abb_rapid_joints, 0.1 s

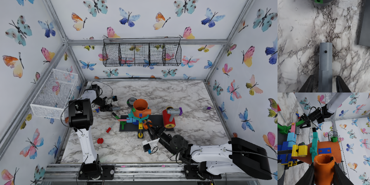R joints 68 74 19 56 21 -85, 195 8 211, 69 72 1, 7 -8 99, 33. L joints 7 125 91 -51 31 84, 426 274 31, 12 -49 -86, -98 -20 -2, 39. Camera -114 60 881, 63 0 -77, -1 -100 0
T_ROB_R: MoveAbsJ [67.8,74.1,18.7,56.4,21.3,-84.5], vmax, fine, tool0;
T_ROB_R: g_MoveTo 32.9;
T_ROB_L: MoveAbsJ [7.0,124.6,90.5,-51.5,30.6,84.0], vmax, fine, tool0;
T_ROB_L: g_MoveTo 39.4;

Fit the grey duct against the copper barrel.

T_ROB_R: g_MoveTo 22.2;
T_ROB_L: MoveAbsJ [6.7,127.0,90.7,-51.0,30.8,83.7], vmax, fine, tool0;
T_ROB_L: g_MoveTo 40.0;
